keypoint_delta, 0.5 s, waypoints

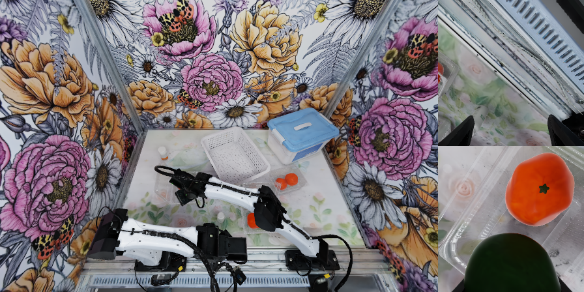R -151 820 380, -33 90 28, 78 9 62, 62. L 10 779 137, 16 98 14, -72 21 -66, 79. Camera 891, 0 77 64, 100 0 0

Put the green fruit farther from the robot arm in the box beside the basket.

R484538510499497505492498500 L500500500497501497503499503
